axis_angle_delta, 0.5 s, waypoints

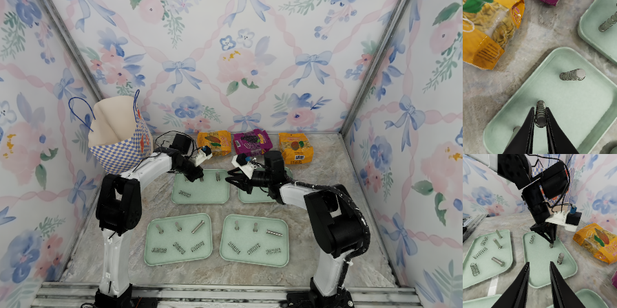R 396 -40 156, 29 92 -25, 95 -31 -3, 31. L 487 91 52, 28 -38 -88, -78 -63 2, 16. Camera -103 -56 878, 64 1 -76, -3 -100 -3

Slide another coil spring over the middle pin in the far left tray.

right position: 0.0 0.1 0.0; rotation: -0.65 -0.05 -0.76 0.2; gripper: 3.1
left position: 0.2 -0.1 0.0; rotation: -0.05 -0.95 -0.30 0.9; gripper: 0.0
